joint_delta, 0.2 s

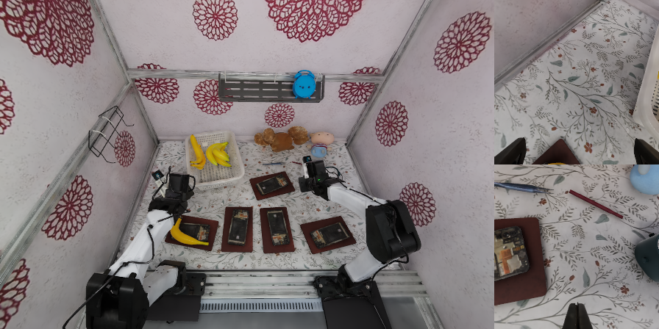R joints 16 95 57 -14 12 2, 414 -217 100, 66 -3 -75, 13 -98 15, 0. L joints -6 61 43 -33 -30 -39, 286 360 165, 60 44 -67, 65 -75 9, 92. Camera -135 67 876, 64 -1 -77, 1 -100 2

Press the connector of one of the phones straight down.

R531605677289455487500 L491499570280547357500
